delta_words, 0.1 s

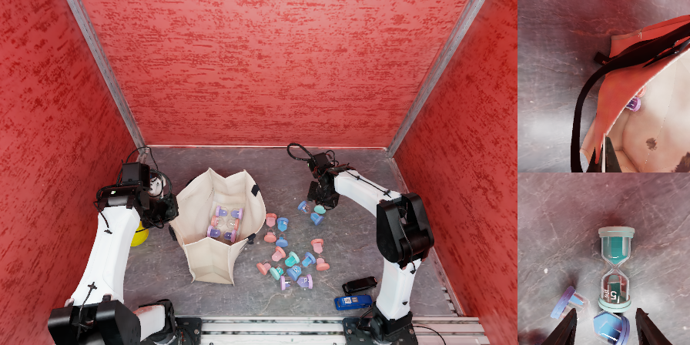R 245 812 536, 9 95 31, 95 1 -31, 54. L -236 682 397, 24 88 41, 92 -34 20, 2. Camera 888, 2 77 63, 100 -2 0

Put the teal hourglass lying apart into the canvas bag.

R right 10 down 9 away 2 cw 1 tipright 1 open 1 L right 0 tipaway 0 close 2
